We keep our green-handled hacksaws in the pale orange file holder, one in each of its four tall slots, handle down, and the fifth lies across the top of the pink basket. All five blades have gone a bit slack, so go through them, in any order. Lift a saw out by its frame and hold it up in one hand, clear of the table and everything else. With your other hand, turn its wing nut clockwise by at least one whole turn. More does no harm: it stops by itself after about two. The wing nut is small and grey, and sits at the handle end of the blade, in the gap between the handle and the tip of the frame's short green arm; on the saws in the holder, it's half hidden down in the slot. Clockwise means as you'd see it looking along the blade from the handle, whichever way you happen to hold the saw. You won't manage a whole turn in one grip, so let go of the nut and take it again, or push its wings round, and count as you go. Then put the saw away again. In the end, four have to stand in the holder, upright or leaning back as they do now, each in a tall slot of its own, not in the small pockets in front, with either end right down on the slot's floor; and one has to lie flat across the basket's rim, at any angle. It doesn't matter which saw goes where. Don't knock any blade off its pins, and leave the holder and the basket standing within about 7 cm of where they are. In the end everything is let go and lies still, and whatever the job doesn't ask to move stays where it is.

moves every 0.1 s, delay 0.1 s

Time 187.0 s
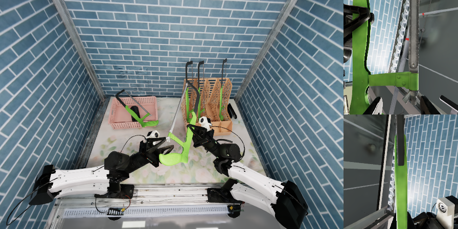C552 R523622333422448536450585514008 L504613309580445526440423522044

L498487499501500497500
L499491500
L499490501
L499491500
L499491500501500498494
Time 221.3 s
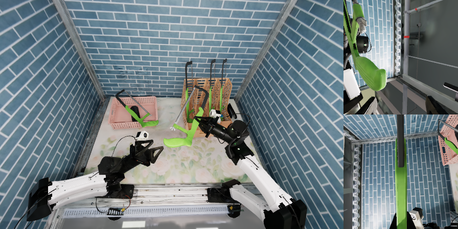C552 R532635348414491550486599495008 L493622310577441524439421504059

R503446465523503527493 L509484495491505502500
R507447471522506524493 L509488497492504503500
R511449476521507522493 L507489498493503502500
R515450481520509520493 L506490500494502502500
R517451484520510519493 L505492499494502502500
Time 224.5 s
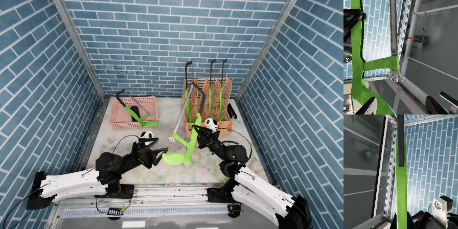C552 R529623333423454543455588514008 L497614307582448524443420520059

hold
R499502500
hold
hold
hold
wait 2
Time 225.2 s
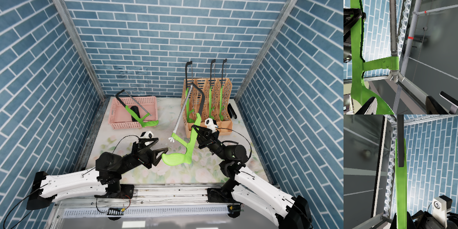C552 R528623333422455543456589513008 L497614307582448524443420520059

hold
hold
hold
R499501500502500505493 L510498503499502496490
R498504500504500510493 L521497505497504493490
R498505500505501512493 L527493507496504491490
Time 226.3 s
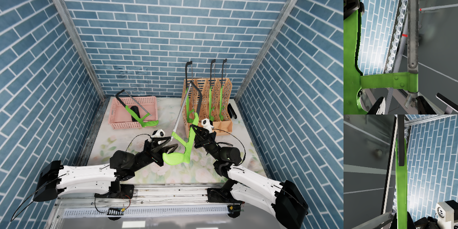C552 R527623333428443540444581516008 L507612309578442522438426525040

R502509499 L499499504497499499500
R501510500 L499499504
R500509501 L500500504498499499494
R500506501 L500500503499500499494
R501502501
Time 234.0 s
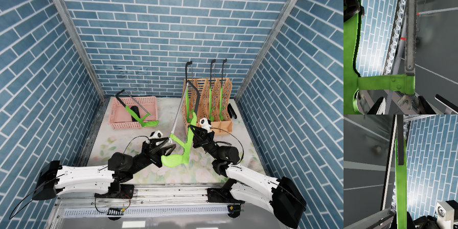C552 R525623333427442537444581517008 L505612309576441526436427523040

R499502502 L497490500502499498494
R499503502 L499495500501499499494
R499502501
hold
hold
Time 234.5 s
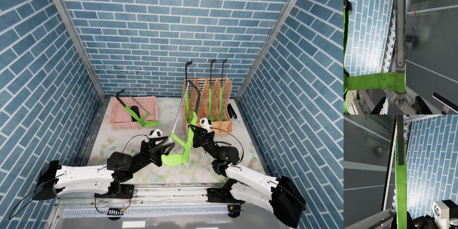C552 R525623333427442537444581517008 L504610309575439526434428521035

hold
L500500501500500500465
L500500501500500500465
L500500501500500500479
L500500500500501500479
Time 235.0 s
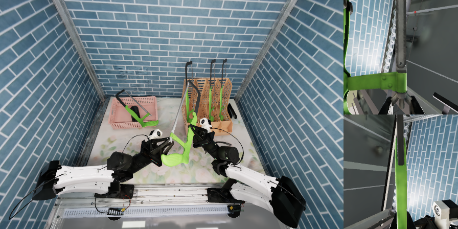C552 R525623333427442537444581517008 L505610309575439526434428521022

L500500500500501500479
R501498500498500493493 L501500499502501506490
R502495499496500487493 L501500499504501512490
R502491499494499480493 L502501499506500518490
R500488500493498476493 L501501499508500522490
R499489501492497474493 L500503500508499524490
R498492501491498473493 L501507500508499526490
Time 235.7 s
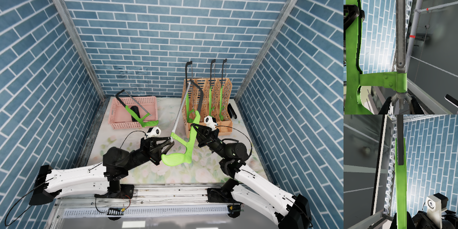C552 R527618332418459541461591513008 L505608308586453521449415517022

R498495501490498472493 L502510500508499527490
R498497500490498471493 L502512500509499528490
R498500501490498471493 L503515500509500529490
R496503501489498470493 L503519500509500530490
R496506501490498474493 L503519501508499527490
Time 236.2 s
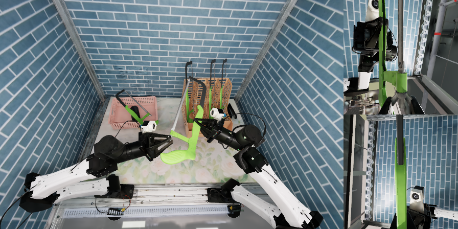C552 R528610332410490542491599504008 L505606308596477519476403507022

R497510501491498477493 L501517499507500523490
R498515501492498482493 L502518500506500518490
R498515501493498486493 L501516500504500513490
R498513501495499491493 L501512500503500508521
R499509501497499495493 L501506500503501504521
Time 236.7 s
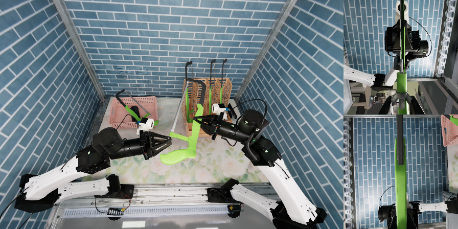C552 R528611332410511542510599496008 L505609308598497518496400503023

R499504501499499497493 L501501500503501502518
R499497501
R498494500503498500493
R498493500503498501493
R499496500505498507493 L496498500498500493512
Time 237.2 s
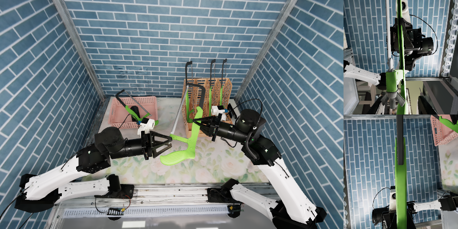C552 R528614332410515542514599493008 L506610308598499518499400500041

R500499499506499513493 L494497499496500487512
R500503499508499520493 L491501499494500481513
R501501498509500524493 L489502499491500478507
R501494498511500528493 L487498498490500475500
R501487498513500530493 L485494499490500473500
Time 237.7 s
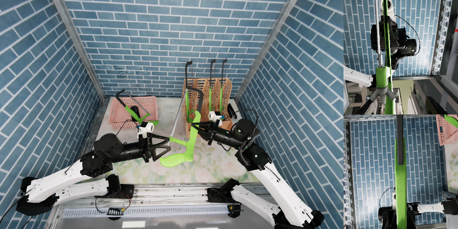C552 R528623333409504542502600495008 L503613307597486517485401504059

R502482497514500532493 L489493500490500472500
R502479496514501532493 L493495500489500474500
R505474494513501527493 L495494500491500479500
R506472494512501525493 L494492501492499480500
R508474495512502524493 L495493503492499481500
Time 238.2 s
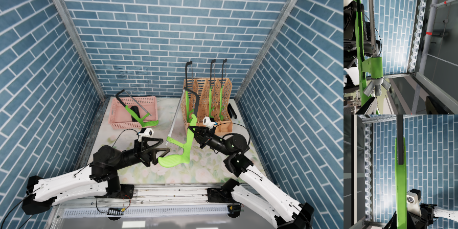C552 R525626334412475541474597504008 L500612306589459519456411512059

R506483496510502523493 L498500503491500483500
R506488496507502519493 L499503503492500487500
R507489497506502519493 L498502503492500487500
R509487496507502520493 L497501502492500486500
R509488496506502517493 L498504502493500489500
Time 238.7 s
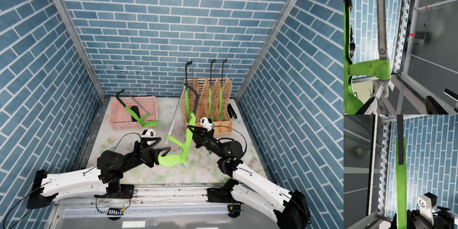C552 R524626334418459539460591510008 L500611307582446522443419516059

R509489496504502513493 L498505502494500493500
R511486495503502510493 L497504502496500496500
R510487495502501508493 L497505501496501498500
R508492497501501506493 L500508500496502500500
R506495498500501505493 L501510501496502501500
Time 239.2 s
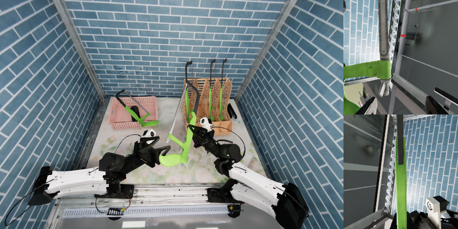C552 R524624334422450538452587515008 L499610307577440524436425517059

R505497498499501504493 L502510501496501501500
R503499499 L502507500
R502500499 L501503500
hold
R499502500
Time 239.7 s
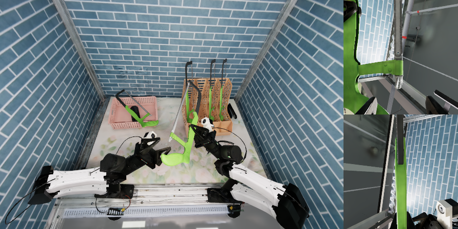C552 R526622333425447539448584515008 L499613307577442525437425521059

R499502501
R499502501
R499502501
R499502501
R499502501
R499502501
R499502501
R500500500499499495493 L506498502502500505491
R500498500498499491493 L511496505503500509491
R501495499497499489493 L517492504504501511490
R500491499498499490493 L519487503504501511495
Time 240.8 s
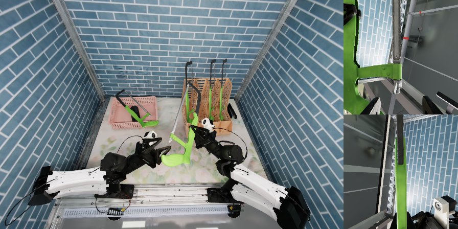C552 R526624333422452540453587512008 L500612309579445525440423520049

R499491499499499492493 L517493500503502509491
R497495501500500494493 L513500500503501508493
R497498502500500496493 L507502500502501505500
R498496502 L504499499502500503500
R500492500 L503497499
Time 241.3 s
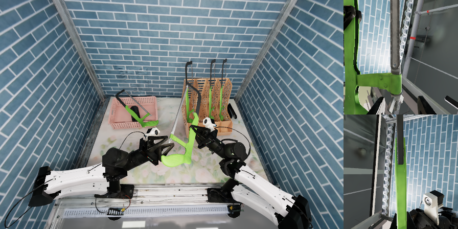C552 R526624333418459540459591509008 L504611309583450524446418520040

R501490500503501500493 L502496499
R501489500503501501493 L502495499502500501493
R501491499 L501496499502501500493
R500496500 L500498499
hold
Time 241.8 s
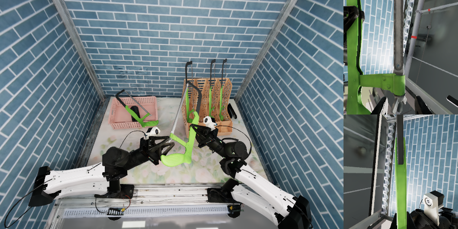C552 R526621332418458540459591511008 L505610309584451522447417518034

hold
hold
R501498499 L499500501500499500466
R502498500 L499500501499499500466
R502498500 L500500501499499500486
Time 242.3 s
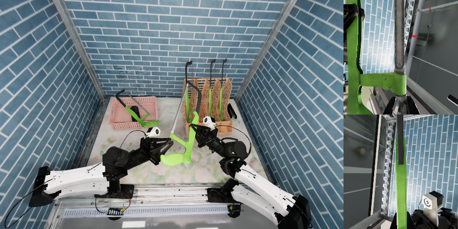C552 R526622333418458540459591511008 L505610308584451522447417518005

L500500501499499500495
L500500501499499500495
L499499501500500500495
R502495499499500494493 L500500501502499506495
R503492498497500488493 L501501501504500512495
R503490498495499481493 L503504502506499520495
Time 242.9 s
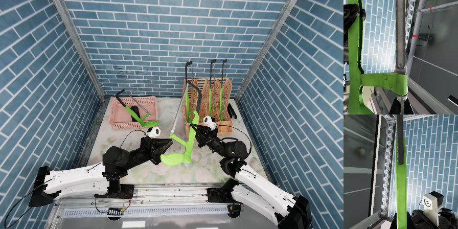C552 R527620333418461541462592511008 L506609309586453522449416517005

R502492498492499475493 L503509501507500525495
R500497498490498473493 L503514499508500529495
R499502497488498471493 L504519499508501531495
R497507498487497470493 L504524499508501533495
R496510499486497469493 L504527499507501533495
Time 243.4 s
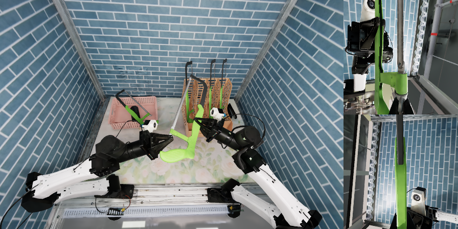C552 R528610333411483543485598508008 L506604309594471519469405508005

R496514499485497469493 L505530499507501534495
R497519498484497468493 L504532498507501535495
R497522498483498467493 L504534497507502536495
R497526499483499466493 L503536497507503537495
R497531499483500469493 L503539497506503535495
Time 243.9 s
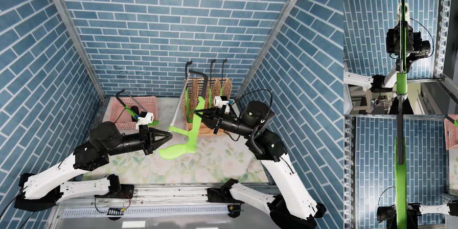C552 R527600333411515542517599500008 L505600309598499520500400495006

R499536499483500471493 L504542498504502532495
R501541499484500476493 L505543499502502527495
R501540499486500480493 L505539498501502521495
R501536498489499486493 L504532498500502515537
R500529497491499489493 L503524497500503511537
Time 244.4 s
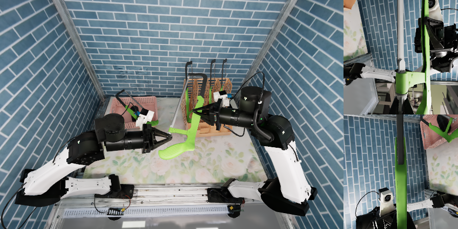C552 R527603334417537541536593490008 L506607309596521520524403491015

R499522497493498493493 L502515497500502507526
R498516495494497496493 L501507497500502503500
R497510494496496498493 L500502498
R497506495497496499493
R498507495500497506493 L499498499498500493513
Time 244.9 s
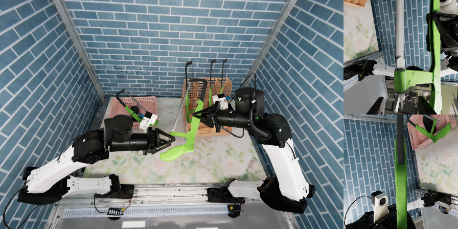C552 R528608334420544540542590486008 L508612309594529519531405491041

R499509496502498512493 L498497499496500487513
R502508497505499519493 L494496498493500481513
R504495498510500526493 L493490498492500476506
R502483501514501531493 L493486500491500472500
R500478501516500532493 L493484500491500471500
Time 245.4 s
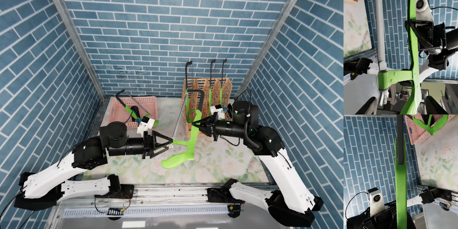C552 R529621331414534539530594485008 L504615308597515518515401497059

R498476502516500533493 L493483500491500470500
R499477503516501533493 L491481498491500469500
R500477503515501533493 L494484499491500469500
R502475502516502533493 L494483500491500469500
R503473501516502533493 L495481501491499468500
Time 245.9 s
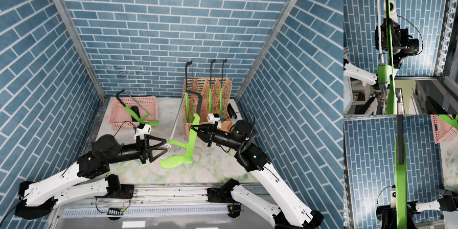C552 R527627332409503541500600493008 L502617307598487518486401507059

R504472499516503533493 L494480500491499468500
R506468497515503527493 L493479501493499474500
R508467497514504526493 L491478503494498476500
R510467498514505525493 L490478503494498476500
R509474499512505526493 L493487501494499477500
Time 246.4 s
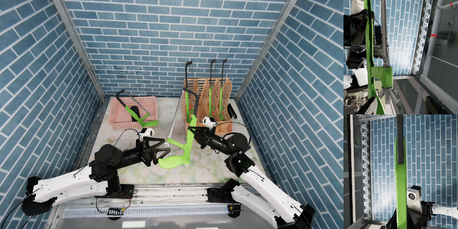C552 R525626332411476539476597503008 L501615307591463520460409513059

R509480501508505520493 L495492502494499483500
R510482502507505520493 L495491503494499483500
R512480502508505521493 L492489503494499482500
R511481501507505519493 L493492502495500485500
R511482501505505514493 L494495502496500490500
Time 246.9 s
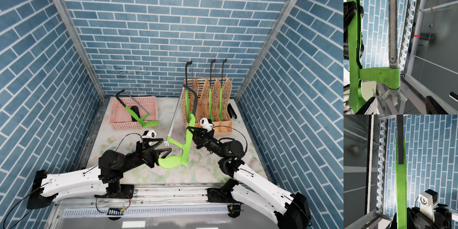C552 R523627333415463538463592508008 L501615307585452522448417517059

R513479499504505512493 L493493501497500492500
R514480499504505510493 L493495501498500494500
R512484500502504509493 L496499501497501496500
R511487501501504507493 L498501501497501498500
R509490502501503506493 L499502501
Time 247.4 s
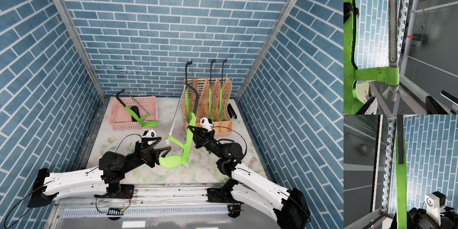C552 R524624333419455537456589512008 L500613308581446523442421518059

R506494501500503504493
R503499501
R501502502
R499503501
R498503500
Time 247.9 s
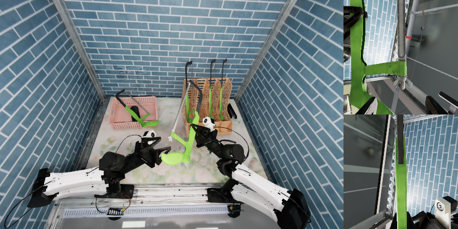C552 R526622333423451540452587514008 L500613308581446524441422520059

R498503500
R498503500
R498502500
R498502500
R498502500
R498502500
R499502501
R499502501
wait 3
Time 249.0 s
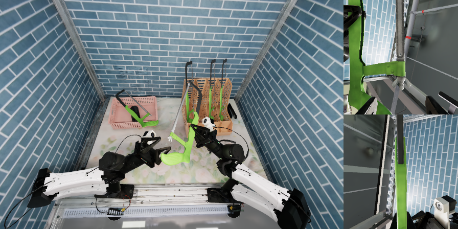C552 R526622333422451540452587513008 L500613308580446524441422520059

hold
hold
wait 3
R500498500500500497493 L506496502501500504491
R501497500499500495493 L511492504502501507491
R502495499499500494493 L515487504503501507490
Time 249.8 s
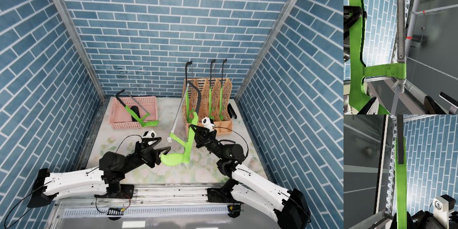C552 R525624333420454540455589511008 L501613308582448524444420521051

R503490498500500495493 L517485504503501506495
R503487497502500497493 L513492502502501505491
R502488498 L508496501502501503493
R501490498 L502495501
R502490498 L500493500
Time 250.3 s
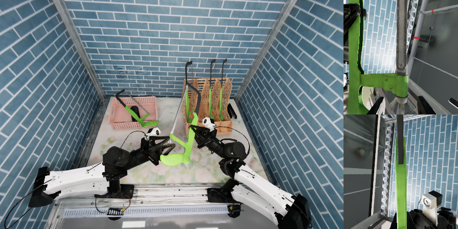C552 R526625333418460540460591509008 L506612309586454522449416521040

R503487498503501502493 L499492500
R503487497503500502493 L499491500
R503489497503500502493 L499492500502499499494
R502494498 L498494500501499499494
R501498499 L499498500
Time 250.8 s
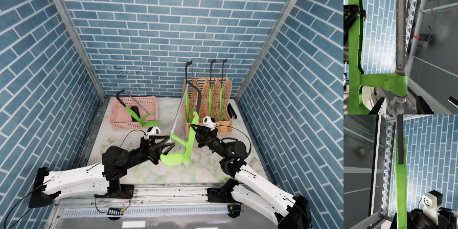C552 R526622332418458540459591511008 L505609309585452522448417519035

hold
hold
hold
L500500501500500500465
L500500501500500500465
